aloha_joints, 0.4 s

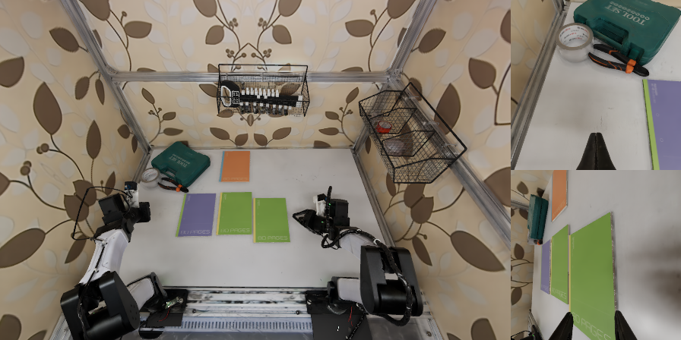R joints -2 74 22 5 -42 31, 284 -201 68, 52 65 -55, -2 -63 -77, 37. L joints 26 60 33 -16 15 14, 298 401 130, 75 7 -65, 9 -100 0, 0. Camera -142 -38 884, 64 1 -77, 1 -100 -1
[0.453, 1.056, 0.579, -0.278, 0.265, 0.236, 0.00, -0.041, 1.296, 0.389, 0.079, -0.732, 0.535, 0.39]

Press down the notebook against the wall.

[0.453, 1.056, 0.579, -0.279, 0.265, 0.236, 0.00, -0.021, 1.174, 0.493, -0.239, -0.456, 0.357, 0.39]
